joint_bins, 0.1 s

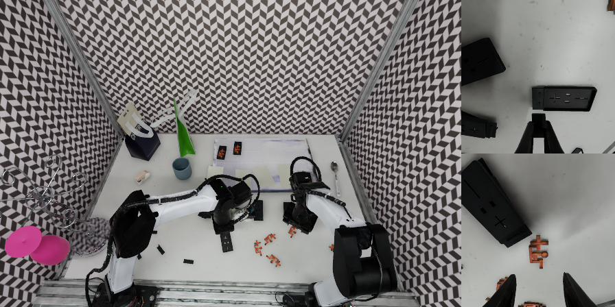R joints 9 89 55 -56 0 38, 250 -263 53, 0 0 -100, -49 -87 0, 46. L joints -53 116 89 -63 -1 21, 231 3 53, 0 2 -100, -96 -27 0, 12. Camera -102 -61 881, 64 5 -77, 6 -100 -2

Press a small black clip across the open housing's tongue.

128 130 124 134 128 128 124 128 130 126 131 128 129 12
